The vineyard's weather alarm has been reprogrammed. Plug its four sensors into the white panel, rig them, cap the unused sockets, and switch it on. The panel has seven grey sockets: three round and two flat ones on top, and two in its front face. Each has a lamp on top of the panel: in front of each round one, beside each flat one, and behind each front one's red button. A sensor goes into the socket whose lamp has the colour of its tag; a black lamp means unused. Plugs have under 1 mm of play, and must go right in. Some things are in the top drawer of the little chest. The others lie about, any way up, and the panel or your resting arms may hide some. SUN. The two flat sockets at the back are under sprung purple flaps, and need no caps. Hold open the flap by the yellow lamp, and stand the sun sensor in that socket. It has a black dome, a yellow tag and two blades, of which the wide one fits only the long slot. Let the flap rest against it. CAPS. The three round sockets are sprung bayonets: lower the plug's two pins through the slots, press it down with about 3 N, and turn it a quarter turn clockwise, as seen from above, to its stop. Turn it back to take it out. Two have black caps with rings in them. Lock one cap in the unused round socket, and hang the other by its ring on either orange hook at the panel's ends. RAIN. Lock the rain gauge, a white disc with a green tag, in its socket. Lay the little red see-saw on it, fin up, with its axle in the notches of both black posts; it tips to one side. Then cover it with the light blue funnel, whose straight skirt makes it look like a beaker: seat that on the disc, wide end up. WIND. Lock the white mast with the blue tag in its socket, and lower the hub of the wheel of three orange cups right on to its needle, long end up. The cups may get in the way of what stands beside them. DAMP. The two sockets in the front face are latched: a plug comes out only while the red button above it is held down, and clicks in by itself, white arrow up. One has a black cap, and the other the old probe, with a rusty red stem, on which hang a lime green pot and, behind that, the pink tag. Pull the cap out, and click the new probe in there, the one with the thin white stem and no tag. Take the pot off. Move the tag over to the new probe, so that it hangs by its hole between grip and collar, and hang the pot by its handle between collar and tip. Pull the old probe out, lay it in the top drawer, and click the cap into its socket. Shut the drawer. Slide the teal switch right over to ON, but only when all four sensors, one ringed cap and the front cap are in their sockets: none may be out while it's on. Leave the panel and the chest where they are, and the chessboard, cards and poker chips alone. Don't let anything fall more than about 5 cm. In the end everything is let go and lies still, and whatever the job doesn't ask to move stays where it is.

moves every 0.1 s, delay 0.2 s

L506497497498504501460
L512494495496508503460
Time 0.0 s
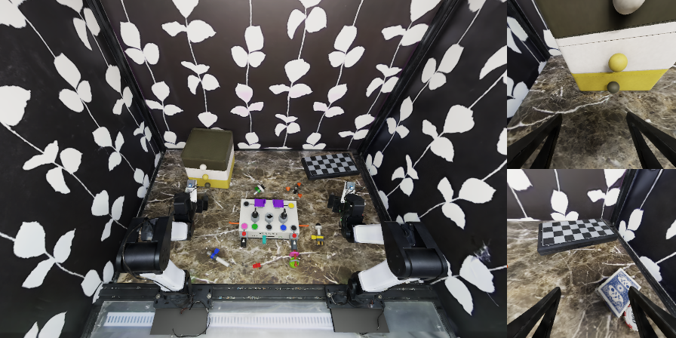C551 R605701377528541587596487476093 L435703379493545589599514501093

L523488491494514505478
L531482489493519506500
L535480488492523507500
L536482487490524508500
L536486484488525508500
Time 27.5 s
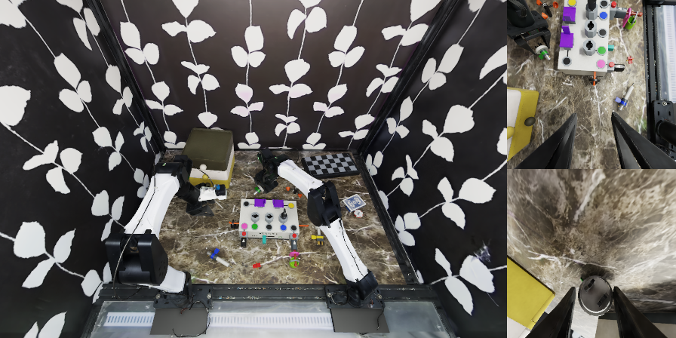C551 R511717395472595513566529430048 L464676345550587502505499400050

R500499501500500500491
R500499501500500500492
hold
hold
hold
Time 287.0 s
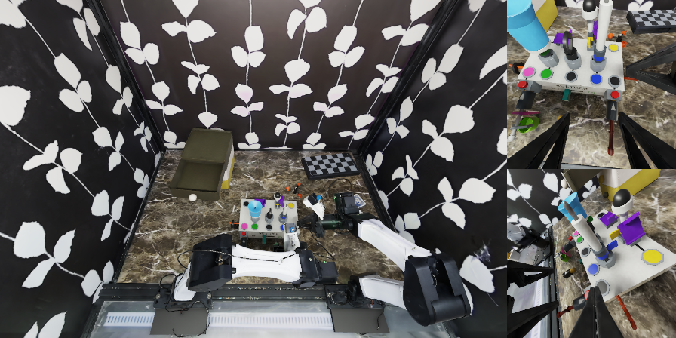C551 R545692336414549514539545580000 L533693317495568573600498509070

R495504485488497505500 L516511492506506502486
R495504486489497505500 L515510492506506502500
R496503487490497505500 L513507494505505501500
R496501488491497504500 L511505496505504501500
R496500489491498504500 L510504497505504501500
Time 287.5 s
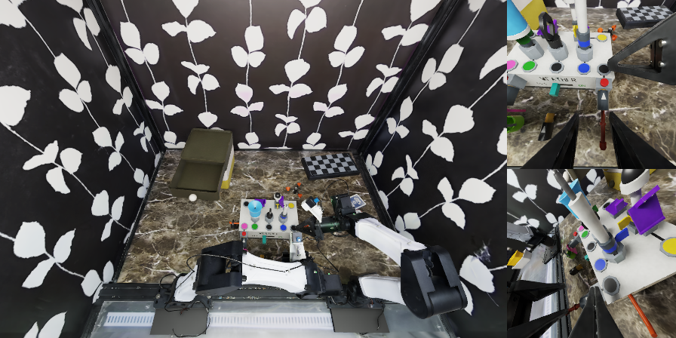C551 R543694333413548507536554576000 L538698314499565576600498502044

R496500490492498504500 L509505496505504502500
R496500490492498504500 L509505495505504502500
R497501490492498504500 L509505495504504502500
R497500491492498504500 L507503497504503502500
R498499492493499504500 L506501499504502502500
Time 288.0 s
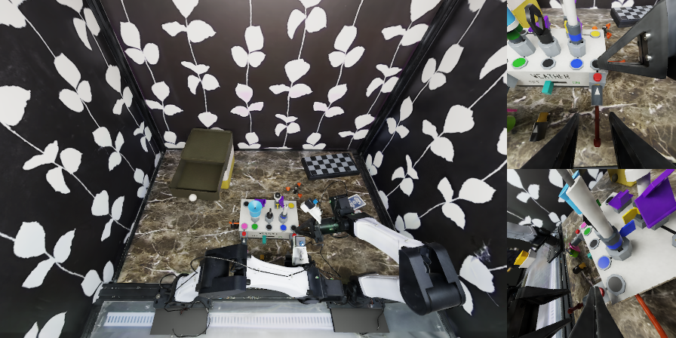C551 R543695331412547504534558574000 L540700312502564577600498499044

R498498493494499503500 L504499500504502501500
R498498494495499503500 L504498500503502501500
R498497494495499503500 L504498500503502501500
R498498495496499503500 L503498500503501501500
R499498497497500502500 L503498500503501501500
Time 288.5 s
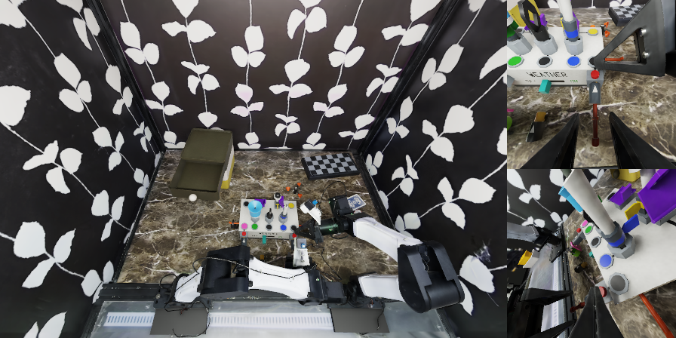C551 R542696330412547501533560572000 L541701312503563578600499498044

L503499500
L502499500
hold
hold
hold
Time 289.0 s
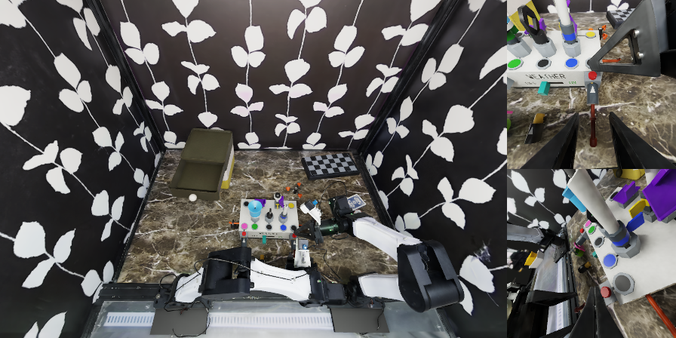C551 R542695329410544500531564571000 L542701312503561579600499497044

hold
hold
hold
hold
hold
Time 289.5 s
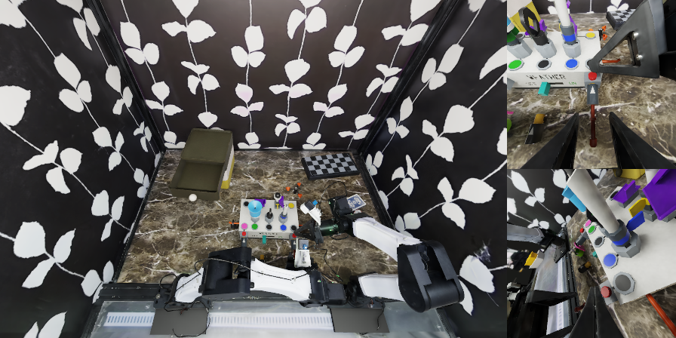C551 R542695329410544499531564570000 L542701312503561579600500497044

R500506502502500500500 L502506508
R499511504503500500500 L504510515500501498500
R499511505503499500500 L504512516
R499510506503499500500 L501514518
R499507505504500500500 L501511517
R499506504504500500500 L501510515
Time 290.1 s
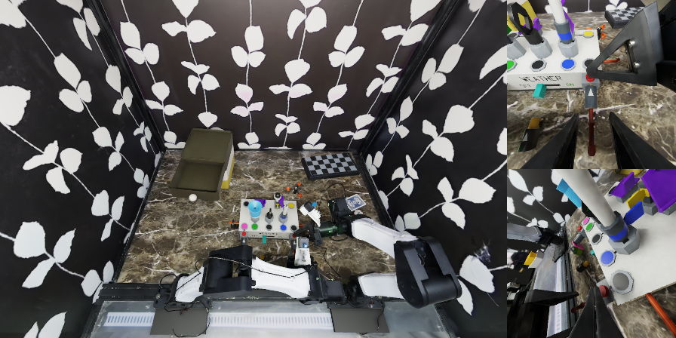C551 R542698329411545499531564570000 L543703314504561580600500495044

R499505503503499500500 L500509512
R500506503 L499508509499499500500
R500509502501500499500 L498507507
R500510501 L497507507
R501509501 L497507508
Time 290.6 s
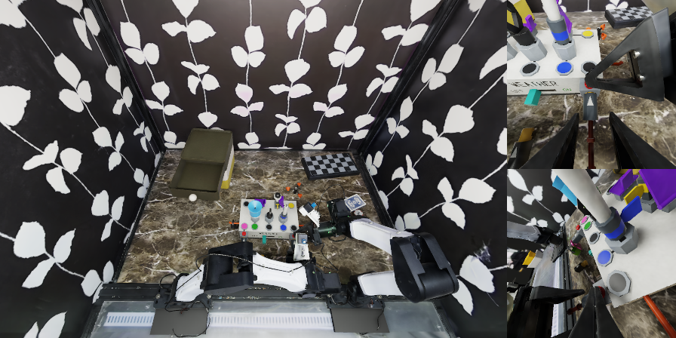C551 R542700329410544499531564570000 L543705318504560580600499495044

R501508501 L497508509
R501506501 L496508507
R501506501 L496507505
R501507501 L497506503
R501507501 L497505503
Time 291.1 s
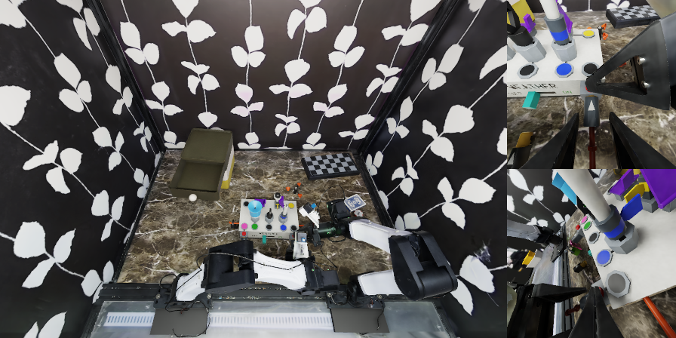C551 R542701329410543500530563571000 L543706320504560580600500495044

R501506501 L497505503
R502506500 L498504503
R502506500499500497500 L499502501
R502506500499500497500
R502506500
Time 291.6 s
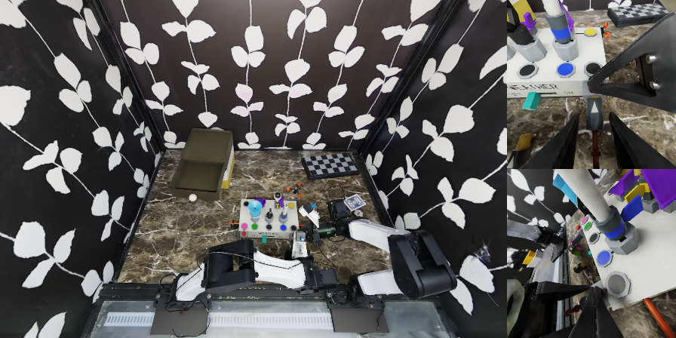C551 R541701329409542499529563572000 L542707321503560580600500496044

R502505501500501497500
R502505501500501497500 L501499499499500500468
R502505501499501497500 L500499499500500500468
R502505500499501496500 L501499500500500500482
R502505500499501496500 L501498500500500500491
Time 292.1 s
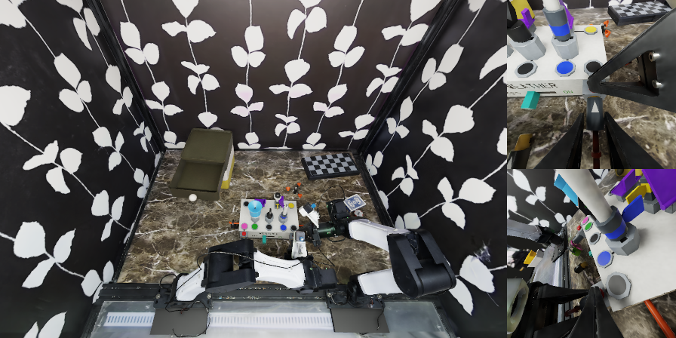C551 R541701329409541499528564572000 L542708320503561579600500496026

R502505500499501497500 L501499500500500500491
R502505500499501497500 L501498500500500500491
R502505500499501496500
R502505500499501496500 L501498500
R502505500499501497500
R502505500499501497500
R502505500499501496500
R502505500499501496500
R502505500499501496500
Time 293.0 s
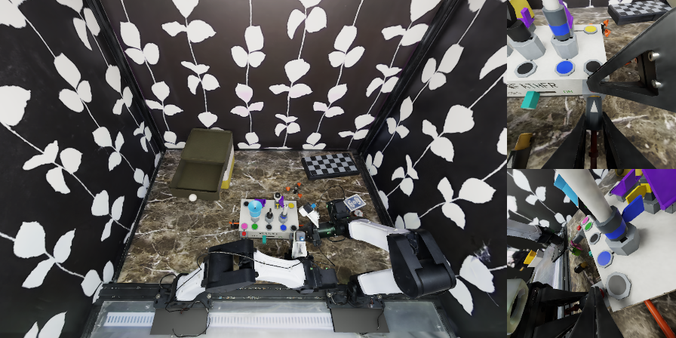C551 R541701329409541499528564572000 L542708320503561579600500496022

R502505500499501497500
R502505500499501497500 L500500499
R502505500499501496500 L500501497500500500490
R502505500499501496500 L500501495
R502505500499501497500 L499501495
R502505500499501497500 L499501495
R502505500499501496500 L499501494
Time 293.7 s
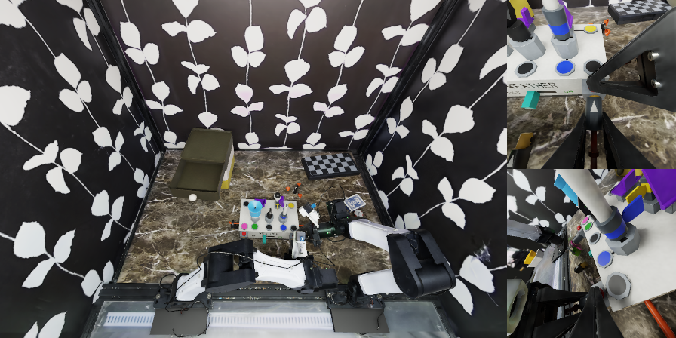C551 R541701329409541499528564572000 L542708320503562579600501496022

R502505500499501496500 L499501494
R502505500499501496500 L499501495
R502505500499501497500 L499501496
R502505500499501496500 L499501497
R502505500499501496500 L499501498
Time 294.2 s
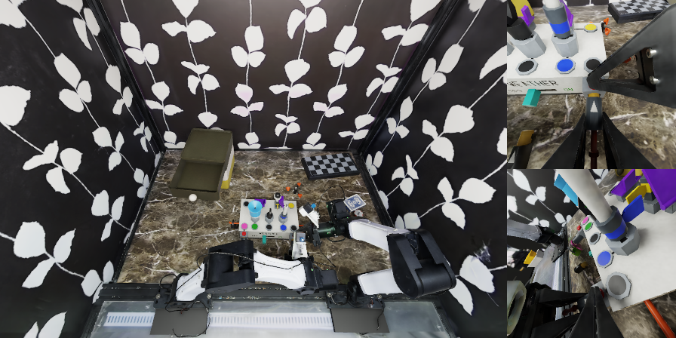C551 R541701329409541499528564572000 L542708319503562578600500496022

R502505500499501496500
R502505500499501497500
R502505500499501496500
R502505500499501496500 L499501500
R502505500499501496500 L499501499
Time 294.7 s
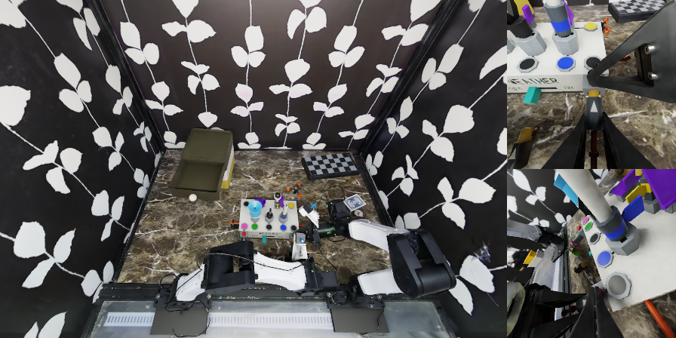C551 R541701329409541499528564572000 L542708318503562578600500496022

R502505500499501497500 L499501497
R502505500499501496500 L499500495
R502505500499501496500 L498500492
R502505500499501497500 L498500491
R502505500499501496500 L498500493
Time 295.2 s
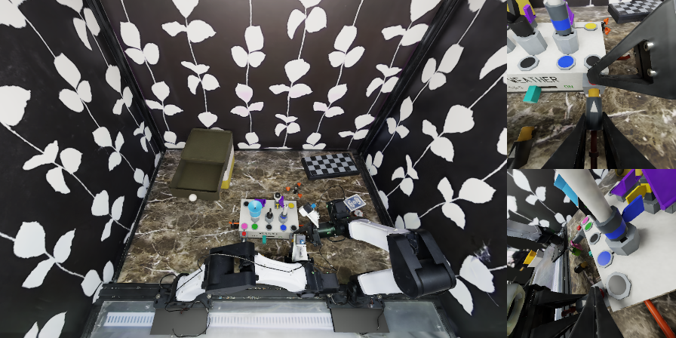C551 R541701329409541499528564572000 L542708317503562579600500496022

R502505500499501496500 L499500493
R502505500499501497500 L500500493
R502505500499501496500 L500500494
R502505500499501496500 L499500495
R502505500499501496500 L498500498
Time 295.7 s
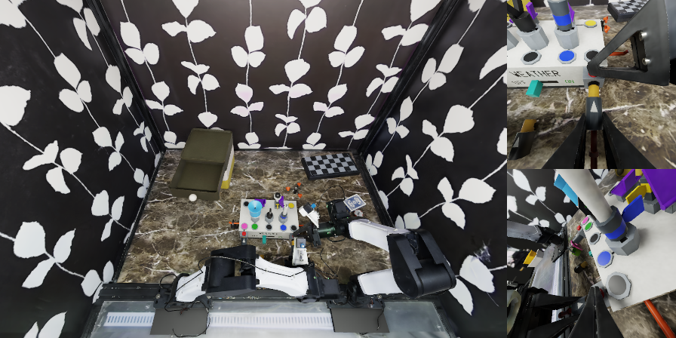C551 R541701329409541499528564572000 L542708314503562579600500496022

R502505500499501497500
R502505500499501496500
R502505500499501496500
R502505500499501497500
R502505500499501497500
R502505500499501496500
R502505500499501496500 L500491489
R502505500499501496500 L499483479
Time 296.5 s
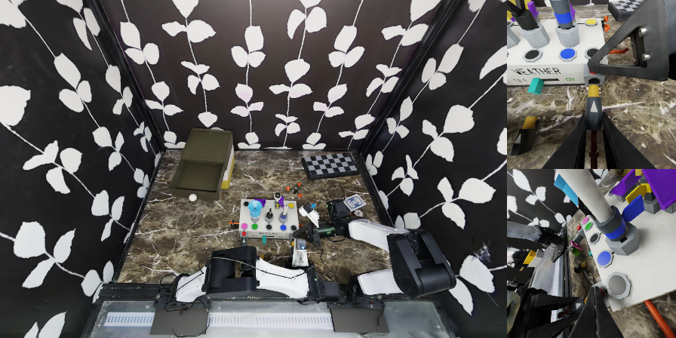C551 R541701329409541499528564572000 L541708314502562579600501496022

R502505500499501497500 L494471477499501500490
R502505500499501497500 L485464482
R502505500499501496500 L481468493
R502505500499501496500 L478461507
R502505500499501497500 L476459517498498498490
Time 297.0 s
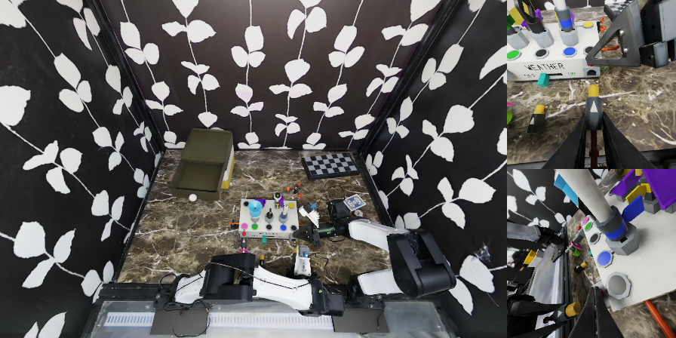C551 R541701329409541499528564572000 L541703306503562579600503494022

R502505500499501497500 L471459523497499499490
R502505500499501496500 L475470520
R502505500499501496500 L475473519497501501490
R502505500499501496500 L476474517496502502490
R503505500499501496500 L472471520496502502490
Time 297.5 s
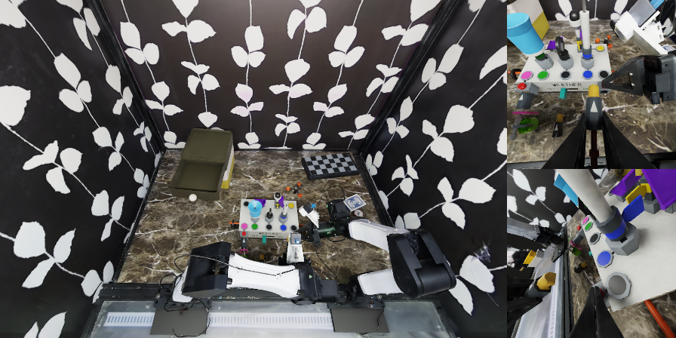C551 R541701329409541499528564572000 L534689312503562579600499497022

R503505500499501497500 L479475516496501500490
R502505500499501497500 L478475515495502500490
R502505500499501497500 L477477515495503502490
R502505500499501496500 L472473519494503502490
R502505500499501496500 L478478514495502501490
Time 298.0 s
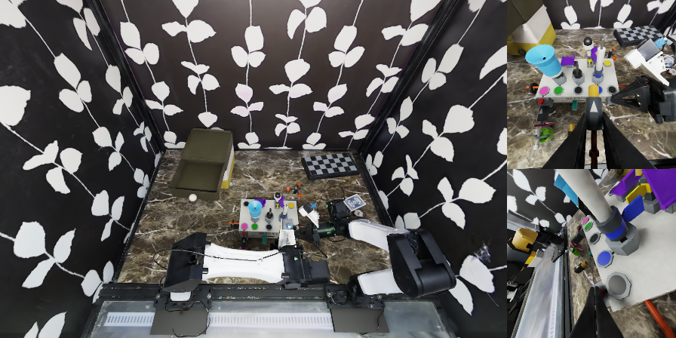C551 R541701329409541499528564572000 L527679319503562578600500497022

R502499500499501496500 L478477513495503501490
R502493500499501497500 L478478513495503501490
R502487501499501497500 L475473517494503500490
R502487501499501497500 L479476513495503499490
R497475498501505496540 L476467516495504498490
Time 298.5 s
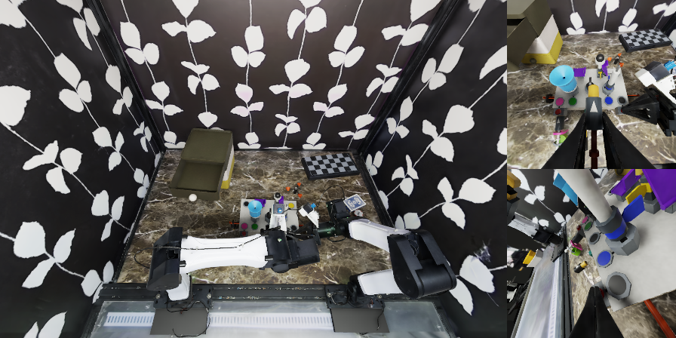C551 R541701329410543499529563572000 L518670327501564577600502497022

R492465494502508494540 L473460521495504498490
R488464491504512493530 L471456525495504497490
R489474492502516492505 L472455524496504497490
R490486492498518492500 L476461518495506498490
R494491500498516495500 L486476509495507499490
